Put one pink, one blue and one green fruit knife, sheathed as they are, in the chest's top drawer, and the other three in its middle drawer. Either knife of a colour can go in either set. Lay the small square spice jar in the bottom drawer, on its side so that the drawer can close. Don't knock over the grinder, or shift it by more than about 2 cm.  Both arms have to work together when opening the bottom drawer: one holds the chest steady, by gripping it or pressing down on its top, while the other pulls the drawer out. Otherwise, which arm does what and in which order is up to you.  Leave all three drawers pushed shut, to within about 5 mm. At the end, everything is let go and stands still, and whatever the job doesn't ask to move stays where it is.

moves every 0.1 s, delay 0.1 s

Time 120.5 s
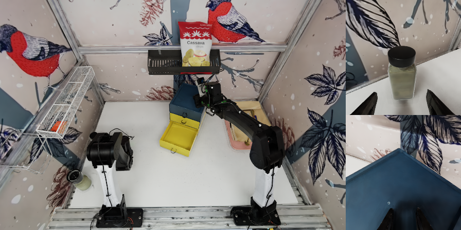C550 R535664421465551578591499542033 L399705366413515546547503588066

R504532486488499494500
R504532486488499494500
R504532486488499494500 L491502505
R503532486488499494500 L482505509500499501500
R504532486488499494500 L475508514
R503532486488499494500 L475508517
R503532486488499494500 L478505518
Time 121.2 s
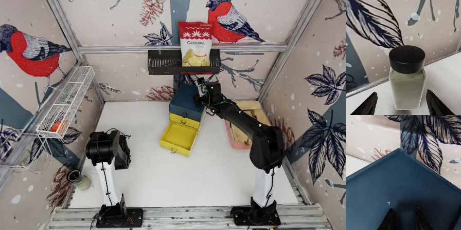C550 R535664421465551578591499542033 L392708367411515542544504590066

R504532486488499494500 L480503518502503500500
R503532486488499494500 L487501516502503500500
R503532486488499494500 L492500513502503500500
R504532486488499494500 L498501509500504500500
R504532486488499494500 L500501505500503500500
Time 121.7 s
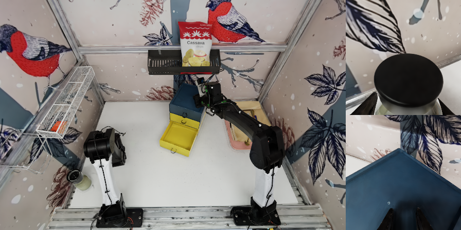C550 R535664421465551578591499542033 L385710371411515542543503590066

R503532486488499494500 L501500504500503501500
R503532486488499494500 L501499504
R504532486488499494500 L502499504
R504532486488499494500 L501497504501502501460
R503532486488499494500 L501497503501502500460
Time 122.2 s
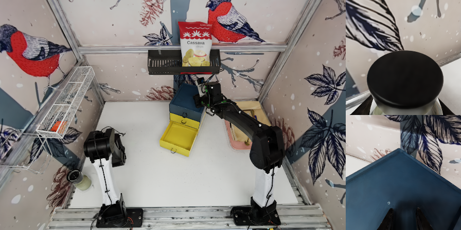C550 R535664421465551578591499542033 L385710372411515543544504590057

R503532486488499494500 L501498502501501500478
R503532486488499494500 L501498501500501500480
R504532486488499494500 L500498501500500500480
R504532486488499494500 L500498501500500500480
R503532486488499494500 L501486500499501497490
R504532486488499494500 L502473500498501493490
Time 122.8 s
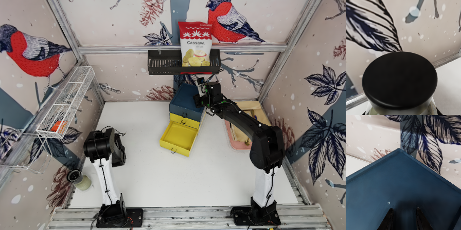C550 R535664421465551578591499542033 L385710372412515544545504589046

R504532486488499494500 L516466500496502486490
R504532486488499494500 L529463498495501480490
R503532486488499494500 L540477495493501478490
R503532486488499494500 L547493495490502478490
R504532486488499494500 L546504490488500479490
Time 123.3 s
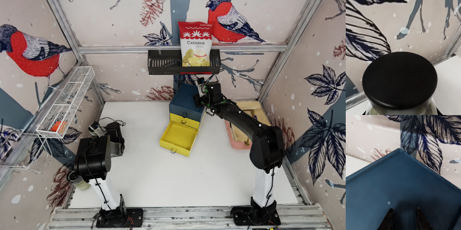C550 R535664421465551578591499542033 L393695375418529548550496587046

R504532486488499494500 L531508486489498485490
R503532486488499494500 L530500485491497487490
R503532486488499494500 L533492487494497488490
R504532486488499494500 L539483490496497487490
R504532486488499494500 L532482493498497490490
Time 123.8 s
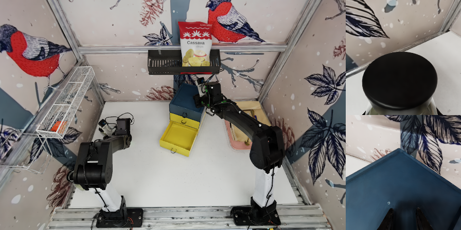C550 R535664421465551578591499542033 L408698375427551546552498585046

R503532486488499494500 L531483490498496490490
R503532486488499494500 L532486487496496490490
R504532486488499494500 L537483487495496489490
R504532487488499494500 L530483489497497491490
R504532486488499494500 L529485488497497491490
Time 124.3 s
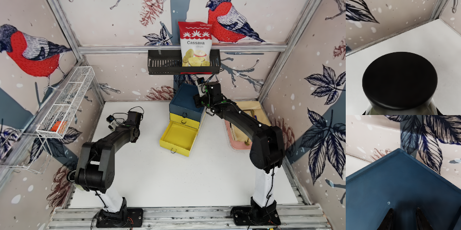C550 R535664421465551578591499542033 L424693376436563545553493585046

R503532486488499494500 L531488485495496491490
R503532486488499494500 L537485486494497490490
R503532486488499494500 L530487490496497492490
R504532486488499494500 L529493487494497492490
R503532486488499494500 L530498485491497492490
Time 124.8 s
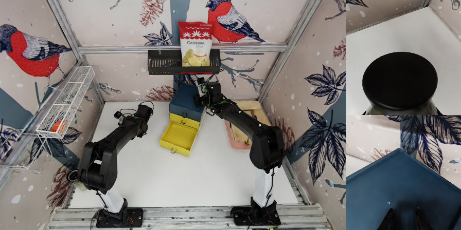C550 R535664421465551578591499542033 L439688377447572545553486584046

R503532486488499494500 L537495486491497491490
R503532486488499494500 L530494488494498493490
R504532486488499494500 L529495486494498493490
R504532486488499494500 L529496485492497492490
R503532486488499494500 L536495488492497491490
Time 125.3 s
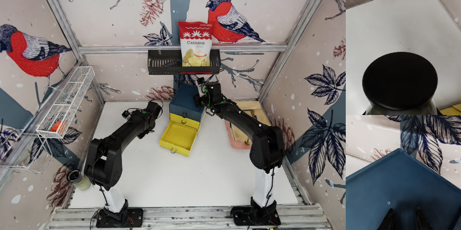C550 R535664421465551578591499542033 L453687376457580541552484584046

R503532486488499494500 L530495489494498493490
R504532486488499494500 L530498487493498493490
R504532486488499494500 L530500486492498493490
R503532486488499494500 L537500488492498492490
R503532486488499494500 L529500488494498494490
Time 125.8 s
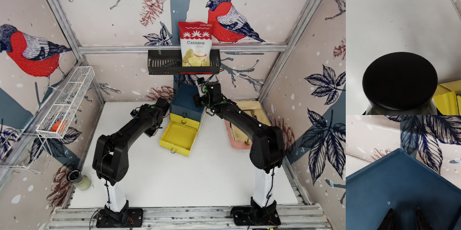C550 R535664421465551578591499542033 L468686377470587538550481584046

R504532487488499494500 L530501487493498494490
R504532486488499494500 L530502488493498493490
R503532486488499494500 L536503490493498492490
R503532486488499494500 L528503489494498494490
R504532486488499494500 L530504488493499494490
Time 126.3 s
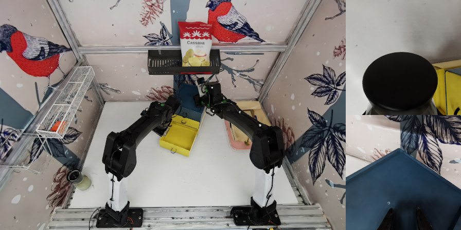C550 R535664421465551578591499542033 L484687377482592535549478584046

R503532486488499494500 L528504489494498494490
R503532486488499494500 L528504491494498494490
R503532486488499494500 L526505490494498495490
R504532486488499494500 L518503490495498497490
R504532486488499494500 L512502490495498498490
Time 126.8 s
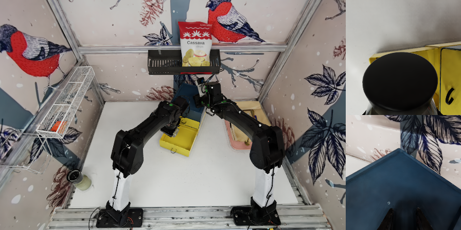C550 R535664421465551578591499542033 L497690377492595531548476584046

R504532486488499494500 L509502490496498498490
R503532486488499494500 L508501491496498499490
R503532486488499494500 L508501491496498499490
R503532486488499494500 L509501493497498500490
R504532486488499494500 L505501492497498500490
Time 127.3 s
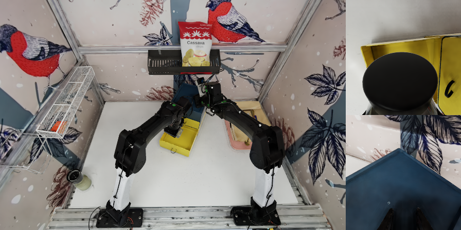C550 R535664421465551578591499542033 L502691376497596529547475585046

R503532486488499494500 L504501492497499501490
R503532486488499494500 L504501492497499500490
R504532486488499494500 L504500493497498501490
R504532486488499494500 L502500494498498501490
R503532486488499494500 L500499494498498502490
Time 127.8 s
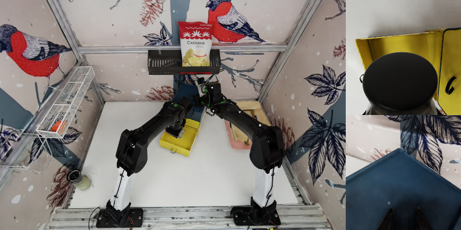C550 R535664421465551578591499542033 L505692376500596528546475585046

R503532486488499494500 L498499493498498502490
R503532486488499494500 L497499493498498502490
R503532486488499494500 L497499493498498502490
R504532486488499494500 L497499493498499503490
R504532486488499494500 L497498495
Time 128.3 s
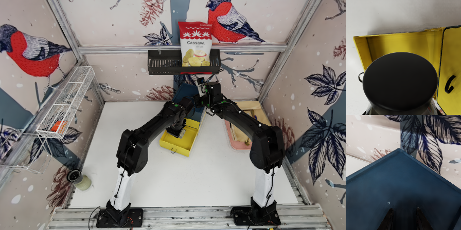C550 R535664421465551578591499542033 L505692376500596528545476586046

R504532486488499494500 L497499497
R503532486488499494500 L497500499
R503532486488499494500 L497502500
R504532486488499494500 L498501501
R504532486488499494500
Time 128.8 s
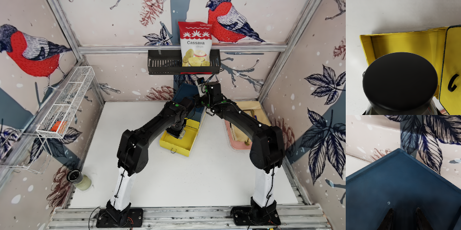C550 R535664421465551578591499542033 L505691374498596526545478586046

R503532486488499494500
R503532487488499494500
R503532486488499494500
R504532486488499494500 L502513506500501492490
R503532486488499494500 L505527511500502485490
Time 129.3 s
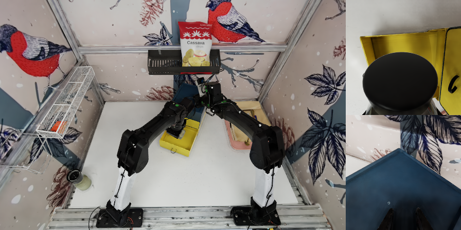C550 R535664421465551578591499542033 L505692375497596526546478586046

R504532487488499494500 L505527509499502486490
R504532487488499494500 L507523514501503481490
R503532486488499494500 L515518520504505476490
R503532486488499494500 L515515514503505479490
R504532486488499494500 L515516515503506477490
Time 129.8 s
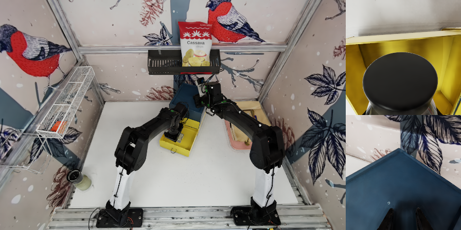C550 R535664421465551578591499542033 L504707377510597522542476588046

R503532486488499494500 L518517519504506474490
R503532487488499494500 L516515515504506478490
R504532486488499494500 L513512513503505481490
R504532486488499494500 L515509511503505483490
R503532486488499494500 L514509507502505486490
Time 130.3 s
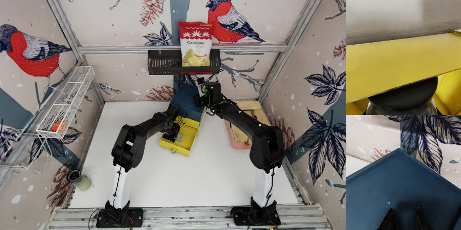C550 R535664421465551578591499542033 L506714382529593524537466586046

R504532486488499494500 L511510504501505489490
R504532487488499494500 L508507502501504492490
R504532486488499494500 L506503501501504493490
R503532486488499494500 L505502500501503494514
R504532486488499494500 L504502499500503495513
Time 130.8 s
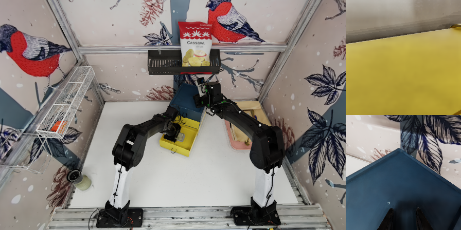C550 R535664421465551578591499542033 L508717384536590524536462585046

R504532487488499494500 L503502499500503495511
R503532486488499494500 L502503497499503496500
R503532486488499494500 L500504497499502497500
R504532486488499494500 L500503497
R503532486488499494500 L498487492500500506500
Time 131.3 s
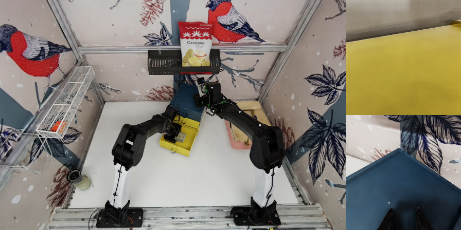C550 R535664421465551578591499542033 L509717384540588524536460584058

R503532486488499494500 L496472487500498514500
R503532486488499494500 L493458483501497521500
R504532486488499494500 L493444482503496525500
R504532486488499494500 L488430482508497518500
R503532486488499494500 L480426481510498511500
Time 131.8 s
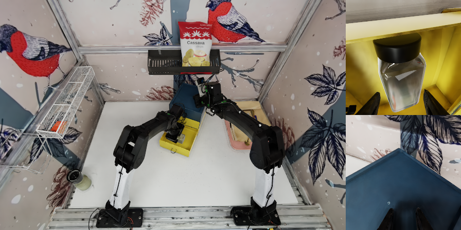C550 R535664421465551578591499542033 L510709380526593524543466583058

R503532486488499494500 L468435472514501504500
R503532486488499494500 L463446466517503500500
R504532486488499494500 L464477463516505499500
R504532486488499494500 L473496474518505497500
R503532486488499494500 L480510483518505496500
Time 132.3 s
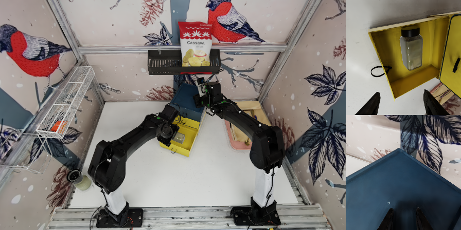C550 R535664421465551578591499542033 L500691365526590536548456576058

R503532486488499494500 L485516489518504495460
R503532487488499494500 L490511496519504494460
R504532486488499494500 L494504501519503493468
R504532486488499494500 L498499505518503493488
R503532486488499494500 L501493508515502494495
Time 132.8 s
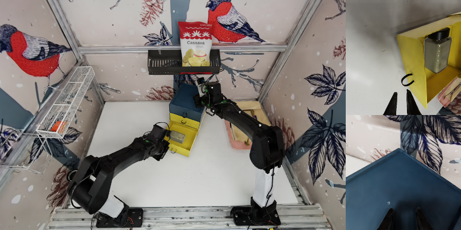C550 R535664421465551578591499542033 L492704355530585544551447567008

R504532486488499494500 L502492508513502495500
R503532486488499494500 L502492508512501495500
R503532486488499494500 L500494505510501496500
R503532487488499494500 L500495504509501496500
R504532486488499494500 L500493505509501497500
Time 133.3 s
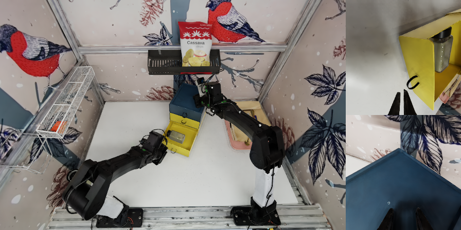C550 R535664421465551578591499542033 L491708354534580550551440561004

R504532486488499494500 L501491506508500497500
R504532486488499494500 L500491506508500497500
R503532487488499494500 L500493505507500497500
R503532486488499494500 L499493504507500497500
R504532486488499494500 L501491505506500498500
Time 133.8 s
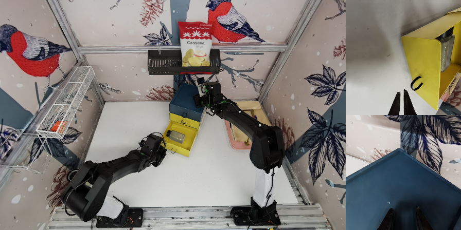C550 R535664421465551578591499542033 L490710353536577552551437558004

R504532487488499494500 L502488507506500498500
R503532487488499494500 L502487508506499498500
R503532486488499494500 L502488507505499498500
R503532486488499494500 L501489506505499498500
R503532486488499494500 L501491505504499499500
